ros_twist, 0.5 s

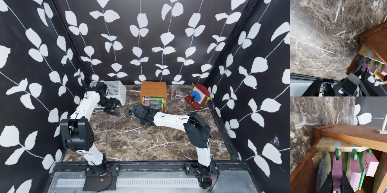R 367 39 131, 83 -4 -56, 56 -5 83, 13. L 321 224 177, 11 -51 -85, 86 -38 34, 60. Camera -122 56 856, 64 -1 -77, -1 -100 1

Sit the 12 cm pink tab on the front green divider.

right_twist: {linear: {x: 0.007, y: -0.004, z: -0.006}, angular: {x: -0.02, y: 0.00, z: -0.01}}
right_gripper: {position: 0.000}
left_twist: {linear: {x: 0.000, y: 0.000, z: 0.000}, angular: {x: 0.00, y: 0.00, z: 0.00}}
left_gripper: {position: 0.060}
